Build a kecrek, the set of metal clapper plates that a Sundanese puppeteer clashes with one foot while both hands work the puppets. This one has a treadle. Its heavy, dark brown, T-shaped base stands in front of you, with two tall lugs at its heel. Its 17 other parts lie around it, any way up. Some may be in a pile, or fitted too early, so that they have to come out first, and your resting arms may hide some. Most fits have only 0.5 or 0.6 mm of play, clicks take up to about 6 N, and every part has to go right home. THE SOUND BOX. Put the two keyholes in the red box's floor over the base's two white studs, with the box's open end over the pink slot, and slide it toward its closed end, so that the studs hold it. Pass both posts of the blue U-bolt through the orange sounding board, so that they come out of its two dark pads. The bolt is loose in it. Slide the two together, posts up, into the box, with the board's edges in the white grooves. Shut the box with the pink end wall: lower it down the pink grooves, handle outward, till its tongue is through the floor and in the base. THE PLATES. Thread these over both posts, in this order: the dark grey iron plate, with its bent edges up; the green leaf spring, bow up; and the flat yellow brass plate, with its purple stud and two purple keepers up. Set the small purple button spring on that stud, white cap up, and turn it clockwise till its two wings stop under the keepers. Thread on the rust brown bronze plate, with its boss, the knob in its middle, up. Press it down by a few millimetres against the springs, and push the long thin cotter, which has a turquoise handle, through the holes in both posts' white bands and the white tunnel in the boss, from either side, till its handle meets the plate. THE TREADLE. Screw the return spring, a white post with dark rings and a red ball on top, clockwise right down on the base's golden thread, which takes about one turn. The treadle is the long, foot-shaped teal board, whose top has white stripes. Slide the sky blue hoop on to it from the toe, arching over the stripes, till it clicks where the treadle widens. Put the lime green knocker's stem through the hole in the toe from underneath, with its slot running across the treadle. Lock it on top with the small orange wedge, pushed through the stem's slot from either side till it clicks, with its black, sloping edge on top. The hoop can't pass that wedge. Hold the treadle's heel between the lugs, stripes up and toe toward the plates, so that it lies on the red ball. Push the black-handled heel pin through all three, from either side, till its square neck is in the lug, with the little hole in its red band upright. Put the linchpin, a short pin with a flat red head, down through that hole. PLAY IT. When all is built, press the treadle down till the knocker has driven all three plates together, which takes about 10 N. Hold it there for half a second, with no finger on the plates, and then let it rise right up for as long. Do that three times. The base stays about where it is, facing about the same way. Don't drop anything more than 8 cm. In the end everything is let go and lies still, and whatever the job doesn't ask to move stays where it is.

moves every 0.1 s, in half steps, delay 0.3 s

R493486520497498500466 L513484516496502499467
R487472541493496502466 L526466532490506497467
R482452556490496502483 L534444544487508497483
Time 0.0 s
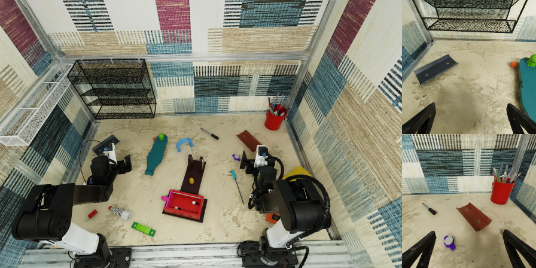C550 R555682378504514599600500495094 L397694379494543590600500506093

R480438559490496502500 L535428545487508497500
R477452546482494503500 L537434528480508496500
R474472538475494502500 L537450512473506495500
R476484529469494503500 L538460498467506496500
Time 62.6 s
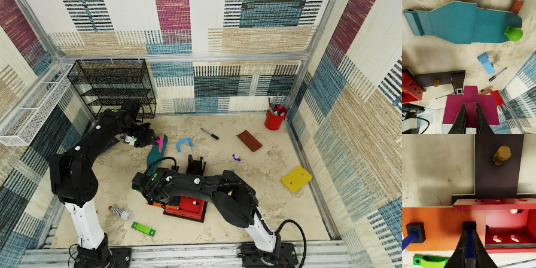C550 R466699330508597523597497478009 L447675384549585522504473596012

R504498498
R504498498
R504498498
R504498498
R504498498
R504498498
R504498498
R503498497
R503498497
R503498497
R503498497498500499514
R503498497
R503498497
R497506500500500500491
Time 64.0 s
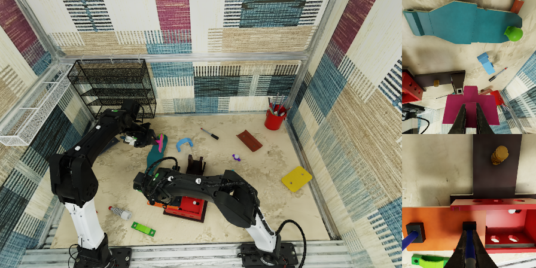C550 R467699330508597523597497478009 L447675384549585522504473596012

R494514501498500499491
R494514501498500499495
R494514501
R494514501
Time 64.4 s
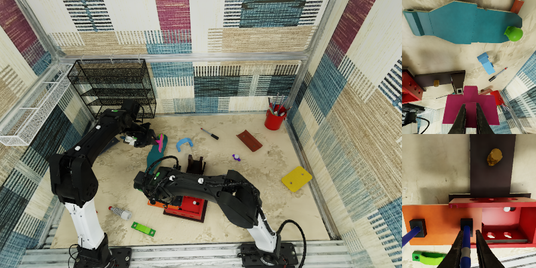C550 R468697330508597523597497478016 L447675384549585522504473596012

R494514501
R510514498
R525512495
R525508495
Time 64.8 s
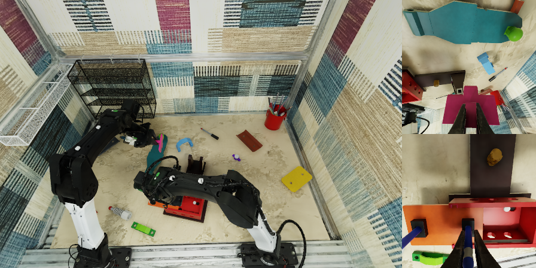C550 R468697330508597523597497478014 L447675384549585522504473596012

R532498493
R536492491
R543492489
R536492491
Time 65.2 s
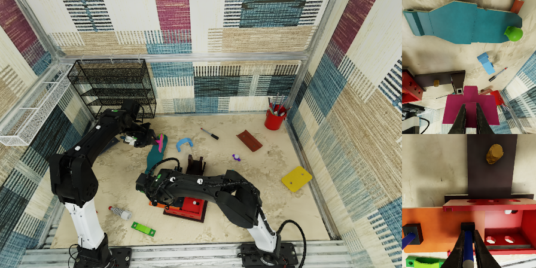C550 R469700330509597523597496478014 L447675384549585522504473596012

R530492492
R526494493
R530494492
R533494491
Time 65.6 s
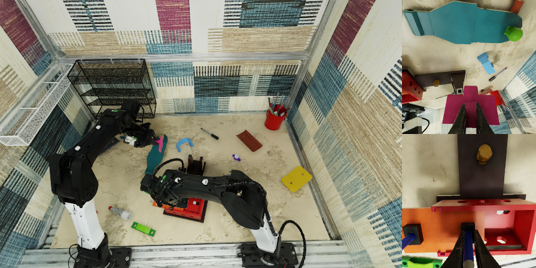C550 R473700329509597523597497478014 L447675384549585522504473596012

R535494490
R529494490
R522494492
R518494494
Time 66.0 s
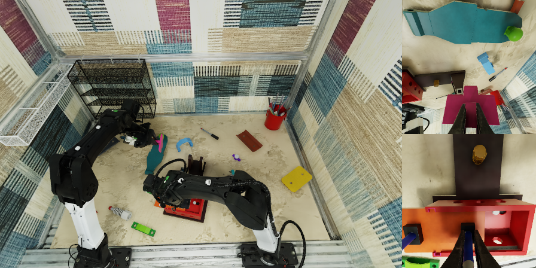C550 R475700329508597523597497478014 L447675384549585522504473596012

R518494494
R518494494
R516494493
R515494494
R508494496
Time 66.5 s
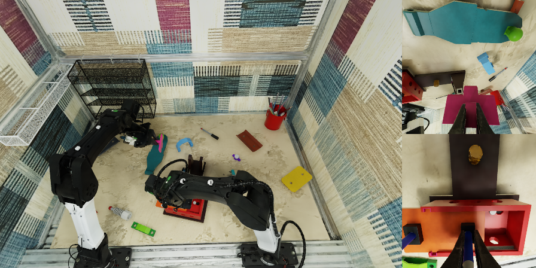C550 R477700328508597523597497478014 L447675384549585522504473596012

R505494497
R501496498
hold
hold
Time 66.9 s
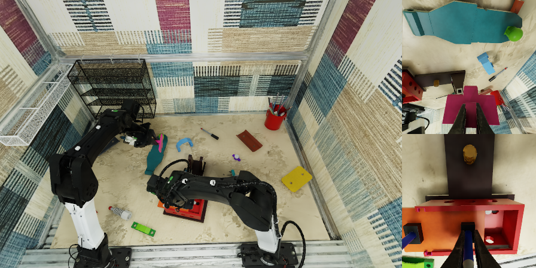C550 R478700328509597522597496478014 L447675384549585522504473596012

hold
R514498496
R529498493
R528500495
R524500496
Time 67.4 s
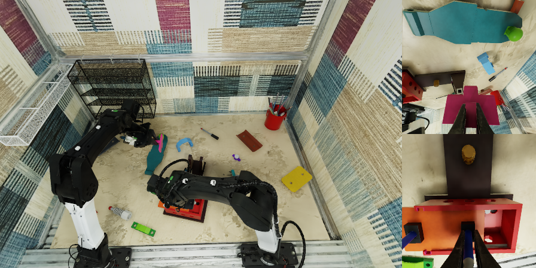C550 R479700327509597522597496478014 L447675384549585522504473596012

R517502498
R520504498
R516504500
R510504501
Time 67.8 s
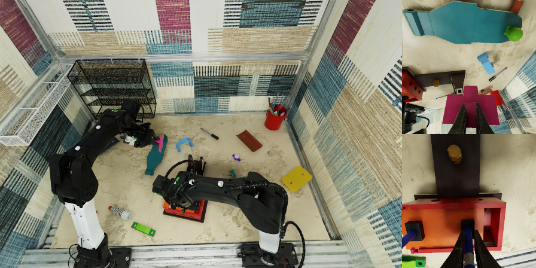C550 R484699326510597522597495478014 L447675384549585522504473596012

R509504502
R504504501
R506504502
R507504501
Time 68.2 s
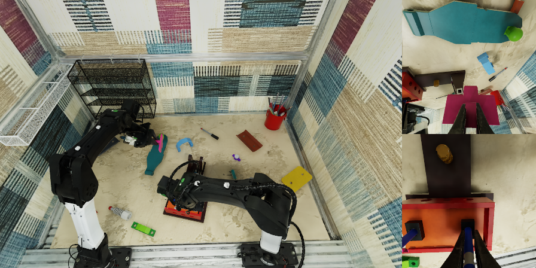C550 R488699325510597522597495478014 L447675384549585522504473596012

R506506502
R506504502
R505504504
R506504502
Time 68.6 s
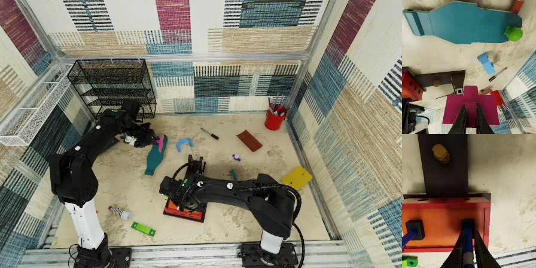C550 R489699325508597522598497478014 L447675384549585522504473596012

R504504501
R504504501
R504504501
R504504501
R504504501
R504504501
R504504501
R504504501
R504502501
R504502501
R504502501
R504502501
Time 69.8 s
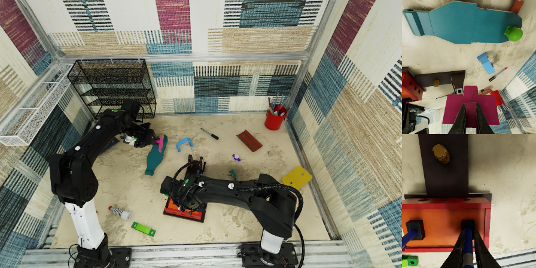C550 R489699325507597522598498478014 L447675384549585522504473596012

R504502501
R504502501
R504502501501500498508 L512500471496502499490
R504502501501500498508 L523502444493504496490
R502500501501500498505 L531504419490506497490
L527494434493506496490
R495486496 L524486434494506495490
R494474492 L522492427491504495490
R492464488500498503500 L522502409485504496490
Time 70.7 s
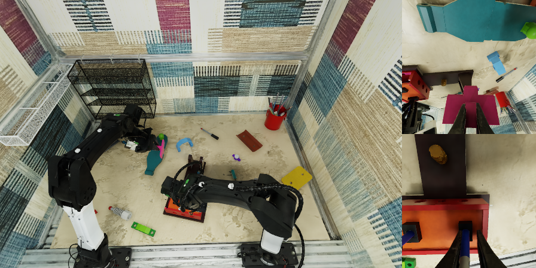C550 R490700325508597522597497478021 L449677376549586517507477597012

R492452488 L522502401485506496490
R492446485 L524502400485508493490
R490440484 L517504402484506494490
R490450487501500506500 L514508402484506494490
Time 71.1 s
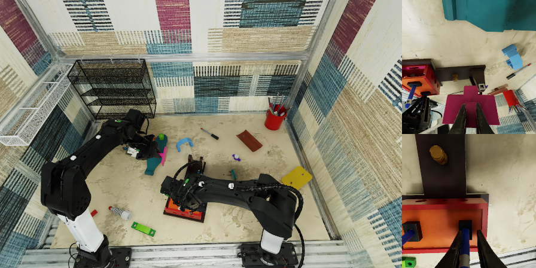C550 R490699325509597522597496478021 L452677366549586512510481598012

R491460489499502507500 L512510401483506496490
R489472491499502507500 L509512398483506496490
R489474491499502507500 L507518401484504497490
R489474491499500507500 L505524410484504497490
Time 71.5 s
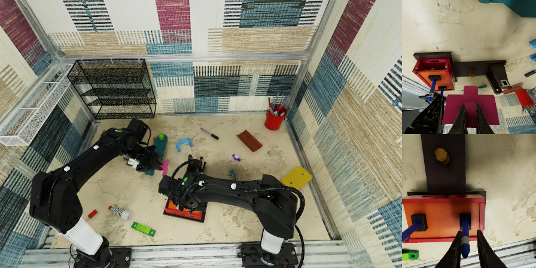C550 R490694324510597522598495479022 L455678352551586504515487598012

R488474493499500507500 L504528420487504497490
R490478494499500507500 L503522440488502495490
R491486495499500507500 L505526460493500496490
R490494497 L506526477494498495490
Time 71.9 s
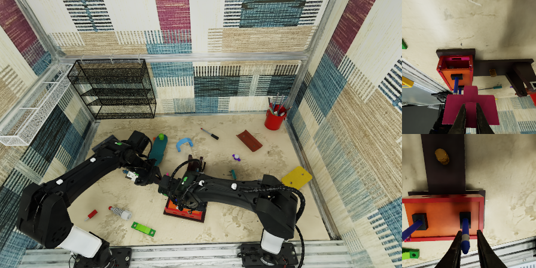C550 R490693323510597522597494478022 L456682337551586497519493598012

R488500498 L508528484495498496490
R490502499 L507526485495498496490
R490502499 L507522485
R492502501 L504522485494500498490
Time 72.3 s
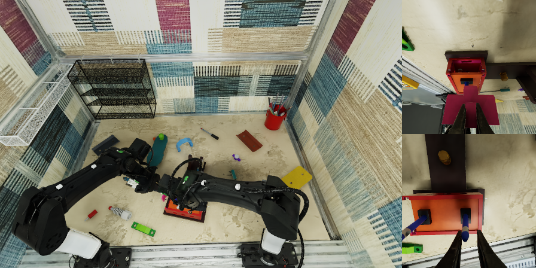C550 R490691323509597522597496478022 L456686333551586494520495598012

R492502501 L504522485493500499490
R492502501 L504524485493500499490
R493502502 L504526483493500499490
R493502502 L501524483490498499490
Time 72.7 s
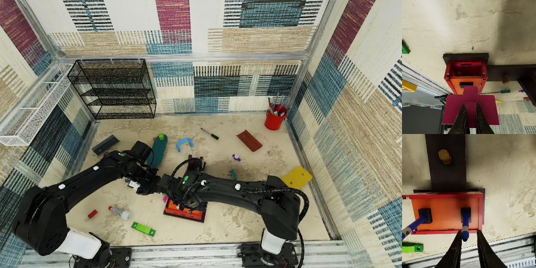C550 R490691322509597522598496478022 L457688333552586495520494598012

R495502503 L500518484490498499490
R495502503 L500514484490498499490
R497502503 L498514483492500501490
L500514482490500499490
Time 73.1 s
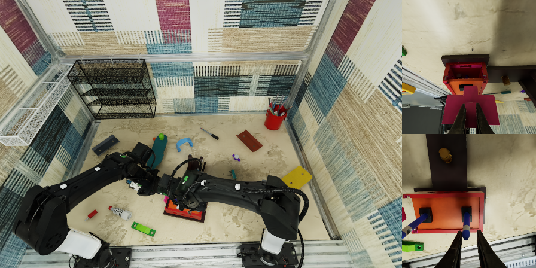C550 R490691322508597521598497478022 L458690332552585495520493598012

L498514480490500499490
L498510483492500501490
L499506489494500501490
L499502494
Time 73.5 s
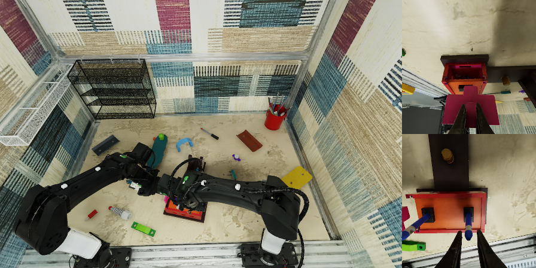C550 R489691322507597522598498478022 L458691332552585495520493598012

L499502494
L498502496
hold
hold
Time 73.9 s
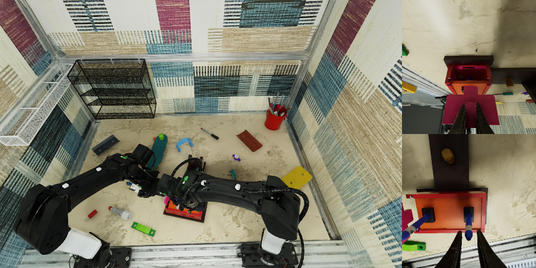C550 R489691322507597522598498478022 L458692331552585493520496598012

hold
hold
hold
L500500500499498502490
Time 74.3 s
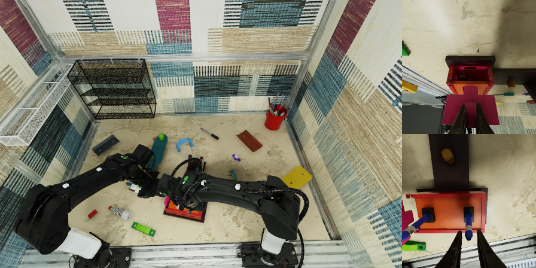C550 R489691322507597522598498478022 L458692331552585493520496598012

hold
L502510501
L503516500
L502516501
L505514504
L504508508
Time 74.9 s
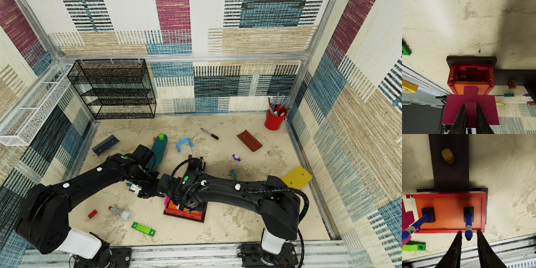C550 R489691322507597522598498478022 L458692330552585492519498598012

L506508508
L505508507
L503508505
L502510507
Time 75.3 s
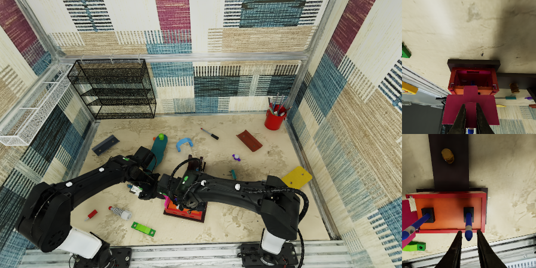C550 R489691322507597522598498478022 L458695329551585491519499598012

L502512507
L502512507
L501512508
L501514506
